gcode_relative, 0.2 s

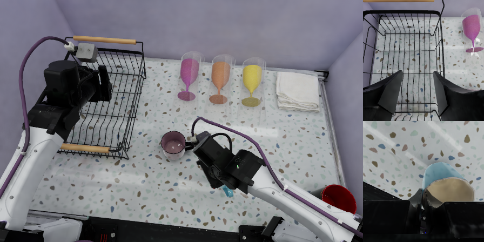R 173 -112 118, 30 16 -94, 49 -87 0, 6. L 421 245 275, 87 -7 -48, -8 -100 -1, 57. Camera 5 -14 867, 44 1 -90, 1 -100 0

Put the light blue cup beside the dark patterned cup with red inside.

T1 G91 G1 X-4.2 Y-28.6 Z2.3 A0.1 B-0.5 C-1.6 S0.3
T2 G91 G1 X0.0 Y0.0 Z0.0 A0.0 B0.0 C0.0 S56.2
